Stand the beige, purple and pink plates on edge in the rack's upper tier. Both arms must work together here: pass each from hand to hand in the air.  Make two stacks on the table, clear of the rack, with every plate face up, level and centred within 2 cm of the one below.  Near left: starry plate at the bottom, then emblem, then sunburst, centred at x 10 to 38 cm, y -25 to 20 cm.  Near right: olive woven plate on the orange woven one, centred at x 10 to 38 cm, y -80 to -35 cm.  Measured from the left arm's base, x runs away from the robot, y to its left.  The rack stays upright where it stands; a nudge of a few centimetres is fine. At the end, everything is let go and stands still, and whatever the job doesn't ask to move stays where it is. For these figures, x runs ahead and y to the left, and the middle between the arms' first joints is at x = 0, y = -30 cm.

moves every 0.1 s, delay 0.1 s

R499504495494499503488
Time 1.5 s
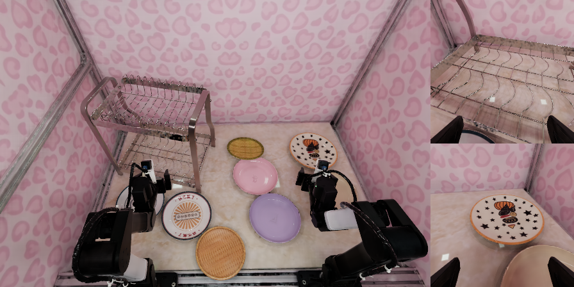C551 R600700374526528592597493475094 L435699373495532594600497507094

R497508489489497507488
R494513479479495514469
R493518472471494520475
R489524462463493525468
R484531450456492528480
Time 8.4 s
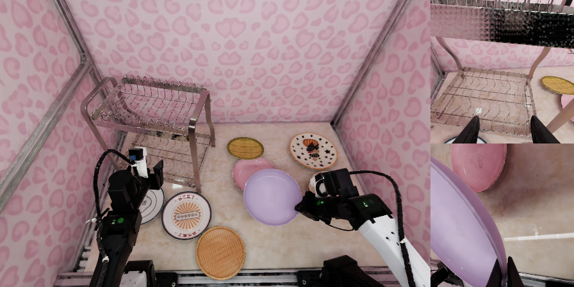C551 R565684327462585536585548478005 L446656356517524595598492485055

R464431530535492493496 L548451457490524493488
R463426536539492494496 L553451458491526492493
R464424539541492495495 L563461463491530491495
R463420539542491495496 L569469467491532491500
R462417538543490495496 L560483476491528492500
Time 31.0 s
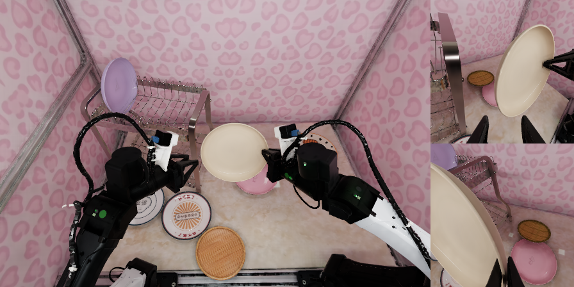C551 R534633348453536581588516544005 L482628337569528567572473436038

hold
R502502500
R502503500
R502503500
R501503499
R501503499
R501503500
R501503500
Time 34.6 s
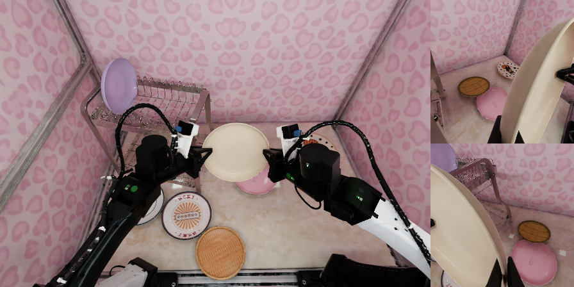C551 R535633348453535581588517544005 L494634350574526562568472432008

R497501501 L502502501
R497500500 L501502500
R497500500
R497500500
R497500500 L501502500
R497500500 L501502500
R497500500500499499525 L501502500
R497500500500499499525
R497500499500499499519
R500500498 L497498500
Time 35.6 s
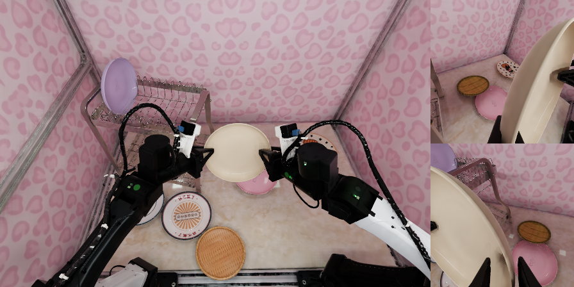C551 R534633349453535581588517544028 L496635351574527562568471432008

R502498498 L497496499
R502499498 L497496499
R502499498 L498496499
R502499498 L498496498
R503500499 L499496498
R503500499 L499497498
R503501499 L499498499
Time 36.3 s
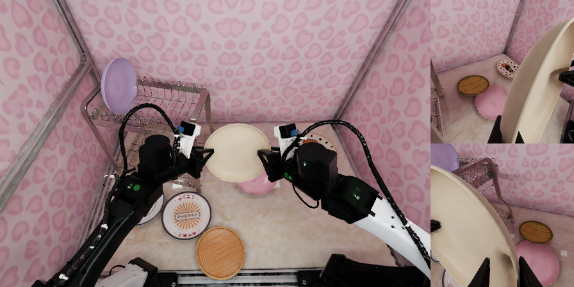C551 R533633348452535581588517545029 L495635351574527562568471432008

R502500500
hold
hold
hold
R507496490
R512492480
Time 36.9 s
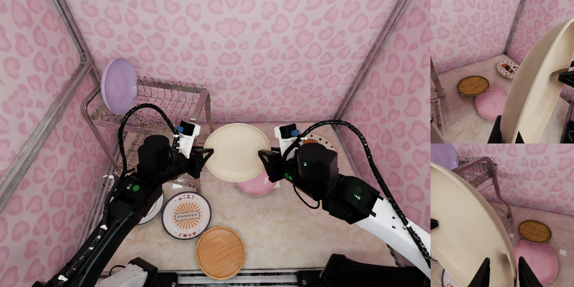C551 R534633348453536581588516544029 L495635351574527562568471432008

R522487471
R530486469
R536495478497501500500 L492490498501496501492
R537506486495500499500 L483480497502492502492
R522529489486494500500 L465460494504484503492
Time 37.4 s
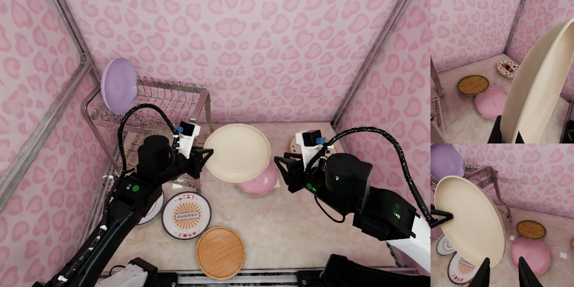C551 R544626337452532581588517545029 L495635350573528562568471433008

R507548487478488501500 L452441492507478504492
R485574480466479503500 L442433490508473506492
R472590474458474505500 L438437490507471508492
R465598469452471508500 L434448493504469509492
R464596465450470510500 L432458497501467510492
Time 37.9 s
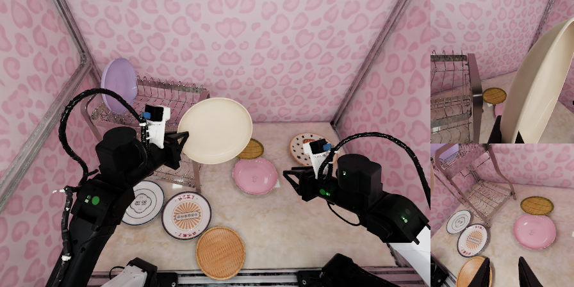C551 R549643333443551564582532548029 L477608345554519582584480450008

R466591463450471512500 L428467504500464510492
R467584461451471514500 L424471508500462511492
R469580461452472514496 L418483516500458511492
R471574461454473516500 L415489520502456511492
R472568465460476516500 L415501528503456511492
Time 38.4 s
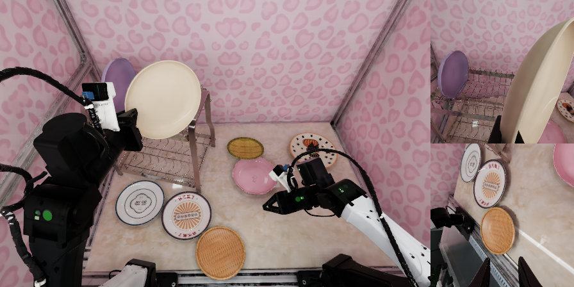C551 R538681323428569503565566537027 L448589345509514599599491492008

R474563468465479516500 L415504534505456511492
R478547476477486514500 L427505546506462510492
R482535482487491513500 L438501553507467510492
R487516486495495511500 L459497560507477508492
R492505491497497509500 L473495562505484507492
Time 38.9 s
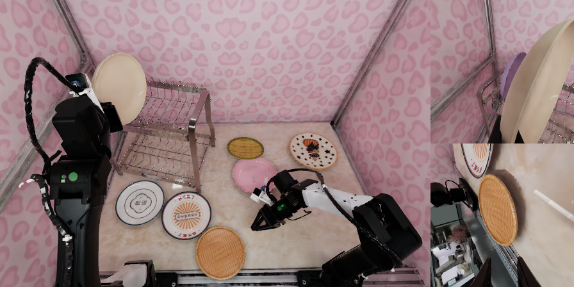C551 R531706315425557466553582521026 L420596361461514591592504538008

R496500492496499506500 L486496560504490505492
R498500490494499504500 L494495557503493504492
R500501488493499503500 L499500546502495504492
R501502487492499502500 L504506538500497503492
R501502489493499501500 L506511530499498503492
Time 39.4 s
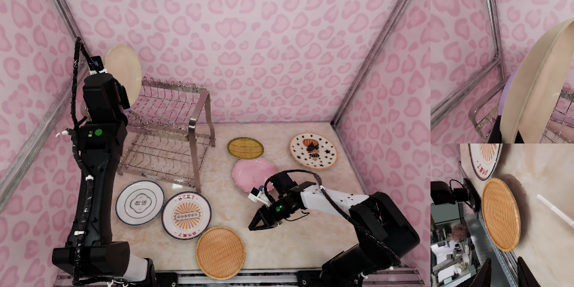C551 R529706316423554466548584524026 L415603385452516586588511547008

R501502492494499501500 L505512526499498503492
R500501495496500500500 L503505518501497503492
R501501497 L502499511502497502492
L501496506503497501492
L500496505503498501492
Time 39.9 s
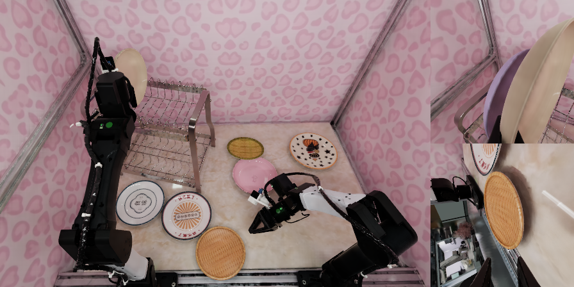C551 R529706314422551463546586520026 L417608392452518586587514546008

L501496505502498501492
L501497505
L501498505
L500498504
L500496501
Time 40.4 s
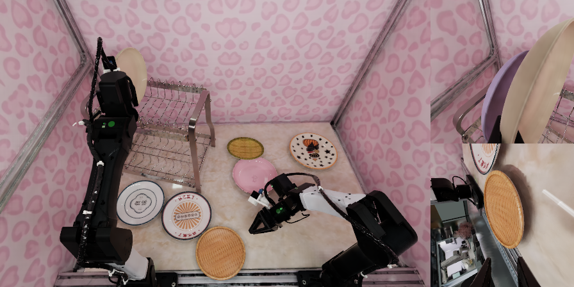C551 R529706313422551463547586519026 L417608393450517585587515548008

L500494499
L500495499
L500498499
hold
L500502500
